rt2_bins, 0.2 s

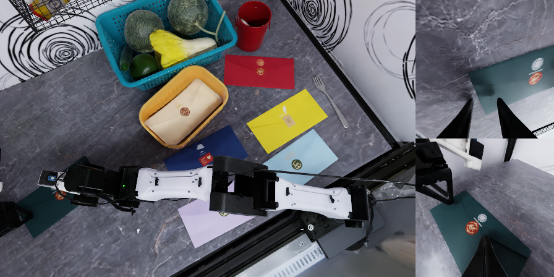R 393 286 33, 48 71 -52, 83 -56 0, 0. L 371 431 20, 0 -23 -97, -5 -97 23, 42. Camera 138 11 743, 26 -14 -96, -48 -88 0

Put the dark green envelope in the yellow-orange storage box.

0 128 128 128 128 128 128 255 129 122 129 123 128 128 140
